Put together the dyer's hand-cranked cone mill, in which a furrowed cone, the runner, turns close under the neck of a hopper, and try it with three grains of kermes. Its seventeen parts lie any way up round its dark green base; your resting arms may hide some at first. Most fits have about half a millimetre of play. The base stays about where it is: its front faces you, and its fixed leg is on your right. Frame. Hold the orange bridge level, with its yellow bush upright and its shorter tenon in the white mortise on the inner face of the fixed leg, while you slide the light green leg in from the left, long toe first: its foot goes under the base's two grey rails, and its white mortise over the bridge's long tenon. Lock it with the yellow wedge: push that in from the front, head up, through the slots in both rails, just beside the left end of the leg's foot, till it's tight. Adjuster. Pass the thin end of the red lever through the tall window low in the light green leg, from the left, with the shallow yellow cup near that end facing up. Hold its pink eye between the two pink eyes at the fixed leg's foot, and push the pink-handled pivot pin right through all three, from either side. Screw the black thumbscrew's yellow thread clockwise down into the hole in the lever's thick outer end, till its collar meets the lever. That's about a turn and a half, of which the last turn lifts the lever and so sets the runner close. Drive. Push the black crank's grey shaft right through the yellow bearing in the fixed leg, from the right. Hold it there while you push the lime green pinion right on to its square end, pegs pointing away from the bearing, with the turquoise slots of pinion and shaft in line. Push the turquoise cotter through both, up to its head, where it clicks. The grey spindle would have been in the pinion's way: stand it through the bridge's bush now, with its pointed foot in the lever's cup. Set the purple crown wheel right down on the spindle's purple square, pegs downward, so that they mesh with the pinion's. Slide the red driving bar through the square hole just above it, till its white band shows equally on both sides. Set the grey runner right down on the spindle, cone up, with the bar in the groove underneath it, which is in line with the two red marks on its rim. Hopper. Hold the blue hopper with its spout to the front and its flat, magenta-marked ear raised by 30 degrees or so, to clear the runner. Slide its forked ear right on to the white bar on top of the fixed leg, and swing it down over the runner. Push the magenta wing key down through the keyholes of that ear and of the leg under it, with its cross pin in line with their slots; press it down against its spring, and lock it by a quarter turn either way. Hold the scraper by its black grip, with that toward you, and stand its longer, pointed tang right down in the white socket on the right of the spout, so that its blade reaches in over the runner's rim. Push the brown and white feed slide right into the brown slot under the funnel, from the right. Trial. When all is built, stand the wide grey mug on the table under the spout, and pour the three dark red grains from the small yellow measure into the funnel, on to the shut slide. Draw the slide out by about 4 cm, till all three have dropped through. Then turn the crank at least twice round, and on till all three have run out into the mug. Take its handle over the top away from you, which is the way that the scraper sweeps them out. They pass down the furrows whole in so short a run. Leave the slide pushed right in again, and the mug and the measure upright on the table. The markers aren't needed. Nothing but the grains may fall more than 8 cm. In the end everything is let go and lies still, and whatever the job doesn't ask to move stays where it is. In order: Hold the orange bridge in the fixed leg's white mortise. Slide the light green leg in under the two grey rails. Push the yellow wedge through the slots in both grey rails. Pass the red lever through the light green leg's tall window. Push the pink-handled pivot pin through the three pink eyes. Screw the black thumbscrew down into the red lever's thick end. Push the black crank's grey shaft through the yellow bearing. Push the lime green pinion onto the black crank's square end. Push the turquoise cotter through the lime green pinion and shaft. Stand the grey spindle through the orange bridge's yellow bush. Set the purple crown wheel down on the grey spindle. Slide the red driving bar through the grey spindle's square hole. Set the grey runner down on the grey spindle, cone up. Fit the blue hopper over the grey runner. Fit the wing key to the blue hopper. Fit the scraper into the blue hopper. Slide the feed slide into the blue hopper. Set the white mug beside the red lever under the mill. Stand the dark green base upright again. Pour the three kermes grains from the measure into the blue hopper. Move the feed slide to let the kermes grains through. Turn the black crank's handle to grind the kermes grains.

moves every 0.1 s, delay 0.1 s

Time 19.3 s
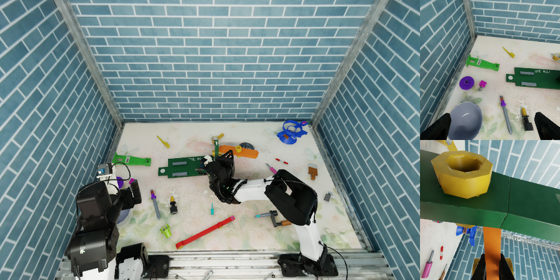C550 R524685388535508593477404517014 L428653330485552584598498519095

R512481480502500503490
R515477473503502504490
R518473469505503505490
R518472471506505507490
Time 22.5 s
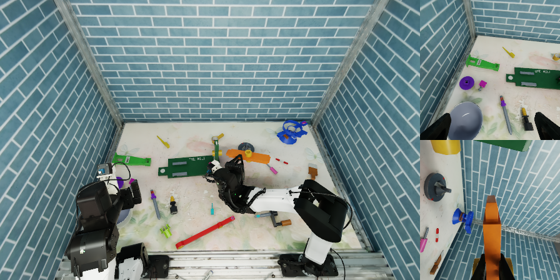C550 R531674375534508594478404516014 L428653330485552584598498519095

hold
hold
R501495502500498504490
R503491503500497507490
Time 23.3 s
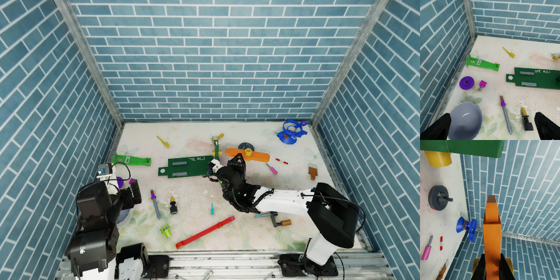C550 R531668374524513596492401515014 L428653330485552584598498519091

R523467480493486543490 L509487533504505499488
R515482482488485543490 L514482547505507498500
R498496497484485543490 L524475561508510496500
R484500510481485544490 L531470568511511494500
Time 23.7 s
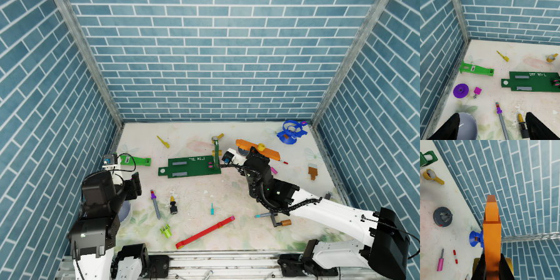C550 R539654368504522598533408519014 L432651340492551585599498511075

R471493525481487546490 L542468569513512493500
R463484534482488549490 L549468568514512492500
R461480538481488550490 L557470563514512491500
R463479538481488551490 L561473560514511489500
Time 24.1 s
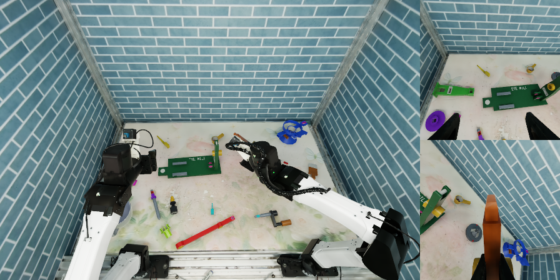C550 R535654377483538591563434540014 L446646361508546588600492495075

R468475536480489551490 L566478554513511489500
R471470535479489551490 L570480548512511488500
R476466533478488550490 L574481541512511487500
R480463531478488549490 L576485537511511487500
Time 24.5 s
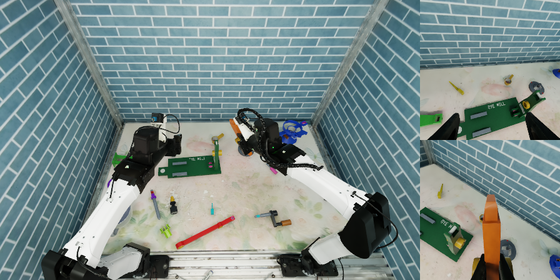C550 R529653390461546580582478553014 L468646378525540588597485480075

R487462527477487548490 L579490529510511487500
R491461524476487546490 L581493524509511487500
R497462518477486542490 L582495516508511486500
R500462512479486538490 L581496511507511486500
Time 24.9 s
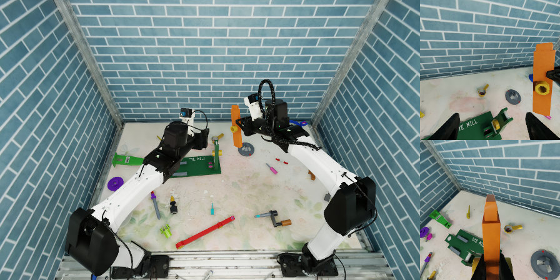C550 R528650401441544568580522555014 L491647386538533586592479467075

R499467502484488530490 L573496504506510486500
R498471496489489522490 L566496500505509487500
R495475492495491515490 L547494498505506489500
R495477494500492510490 L534491498504504491500
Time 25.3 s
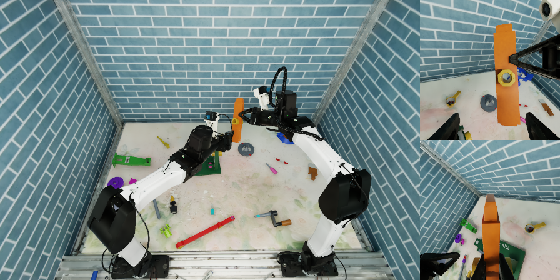C550 R531646406427537557567556550014 L515651387552526581585471455075

R496480496503494507490 L518490500503502494500
R498481498505495505490 L510490501502501495500
R499481500505496504490 L506493501501500497500
R499481500506496504490 L505497500
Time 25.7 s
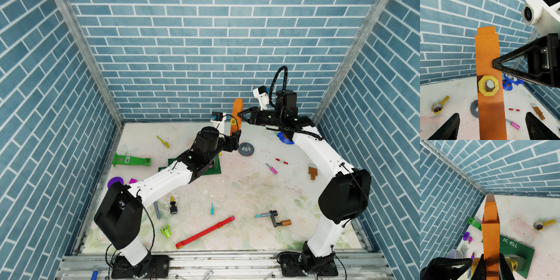C550 R529644404423536552562562549014 L522650387556521580581468451075

R500483501505497504490 L505498500
R500488501504498503490 L505498500
R500491501504499502490 L505499500
R499493501503499501490 L504500499
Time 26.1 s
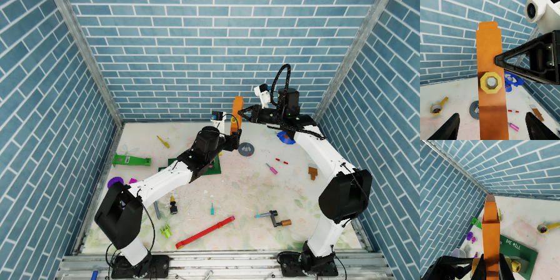C550 R529641404420532551558562552014 L523649387556520580581467451075

R499495501 L502501500
R500497501
hold
R501503501
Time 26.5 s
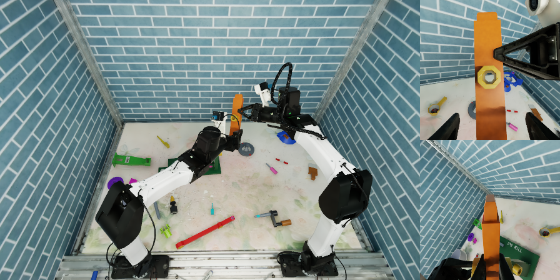C550 R529639404419530551557562554014 L524649387557520580581467451075

R501503501
R501503501
R501503501
R500503501
R500503500
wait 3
L499500503
L499500506
L501500510499499499500
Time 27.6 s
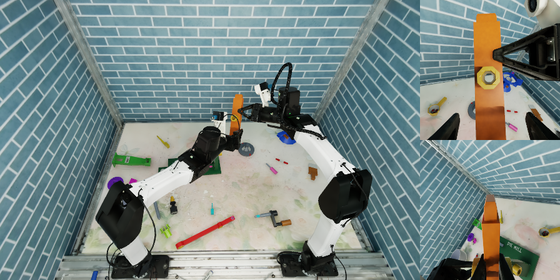C550 R529640404419530551557562554014 L524649387557520580581467451075

L504500513
L505502517498498499500
L505504518498498500500
L504506516497498501500
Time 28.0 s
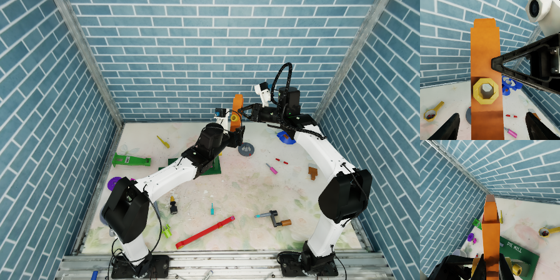C550 R529640404419530551557562554014 L526648390556519580580466451075

L503508513497499501500
L501509509497499502500
L499510506497499502500
L497509504497500502500
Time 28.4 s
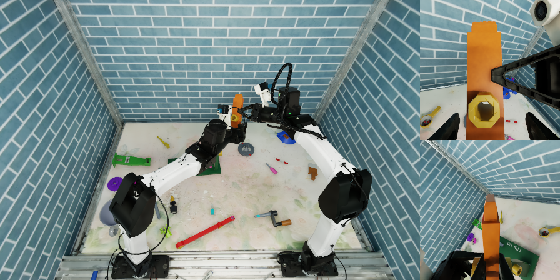C550 R529640404419530551557562554014 L529648395556518581580465452075

L497508502497500502500
L496507502498500502500
L497507501498500502500
L497508501497500502500
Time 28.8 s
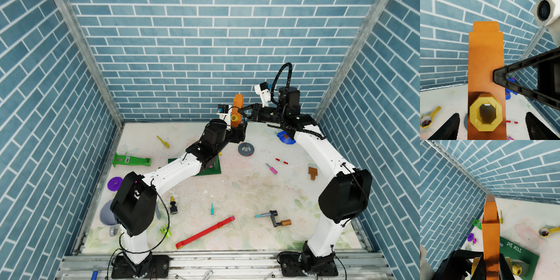C550 R529640404419530551557562554014 L529648395556518581580465452075

L497508500497500502500
L498507500
L500504499
L501502499
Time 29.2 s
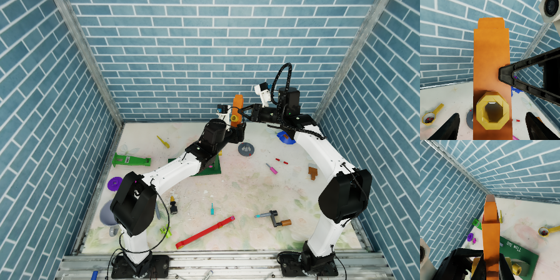C550 R529640404420531551557562554014 L528650396555520581581465454075

hold
hold
hold
L501499500501500500460
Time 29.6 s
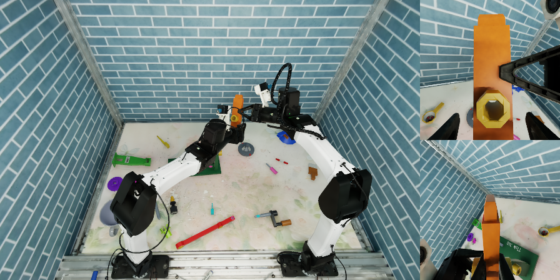C550 R529640404420531551557562554014 L528650395555521581581465454075

L501499500501500500460
L500499500501500500467
L501499500501500499487
L501499500501500500487
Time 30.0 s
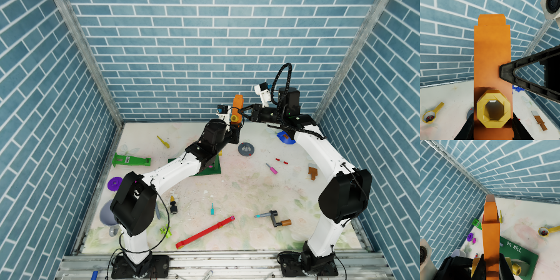C550 R529640404420531551557562554014 L528650395555521581581465454038

L501499500501500500487
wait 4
R499500499
R497501499
R498501499500500500529
R499500500500501500529
R499500500499501500523 L499498500
R499502499 L498494499
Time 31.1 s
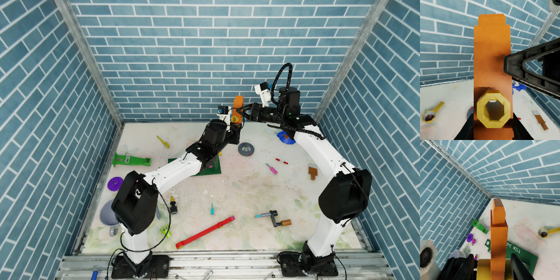C550 R529640405420530551557561554041 L528652396555522581582465454038

R499503499 L498491498
R499503499 L498491498
R499503499 L498491498
R499503499 L498491498
